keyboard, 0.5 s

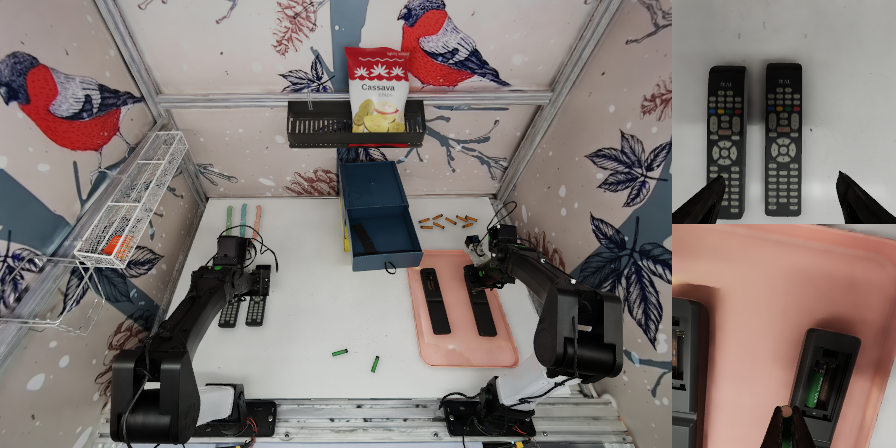R 395 817 456, -6 95 29, 99 1 15, 9. L -244 771 426, 0 89 45, 100 0 0, 80. Camera 880, -1 77 64, 100 1 0

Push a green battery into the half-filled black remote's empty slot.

R> d14 f8 w11 e5 j1 x9 L> x1
